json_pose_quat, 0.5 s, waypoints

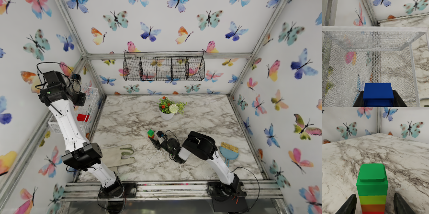R 318 113 43, 65 75 -11, 75 -66 0, 53. L 370 489 372, 62 19 -76, 1 -97 -24, 31. Camera -117 65 897, 63 -1 -78, -1 -100 0
{"right": {"position": [0.318, 0.113, 0.043], "rotation": [0.275, -0.677, -0.310, -0.608], "gripper": 0.053}, "left": {"position": [0.370, 0.489, 0.372], "rotation": [0.116, -0.937, 0.035, -0.328], "gripper": 0.031}}

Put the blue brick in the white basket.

{"right": {"position": [0.318, 0.114, 0.043], "rotation": [0.276, -0.676, -0.311, -0.608], "gripper": 0.054}, "left": {"position": [0.369, 0.504, 0.325], "rotation": [0.132, -0.964, 0.028, -0.228], "gripper": 0.000}}
